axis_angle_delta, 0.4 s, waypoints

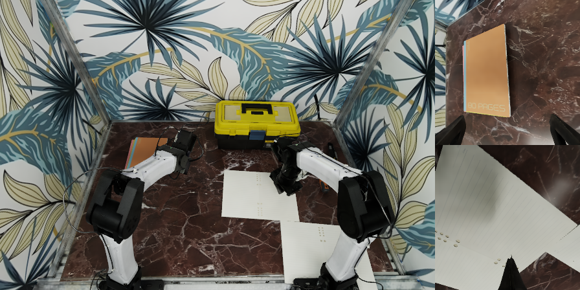R 317 -205 71, -1 1 -100, -87 -50 0, 0. L 438 223 105, 55 36 -75, -8 -88 -48, 94. Camera -116 48 897, 62 -2 -78, -1 -100 1

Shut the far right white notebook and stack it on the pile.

right position: 1.8 -3.5 -3.2; rotation: -0.74 0.68 0.01 0.1
left position: -8.9 -10.2 -3.1; rotation: -0.66 0.75 0.02 31.2; gripper: 9.5
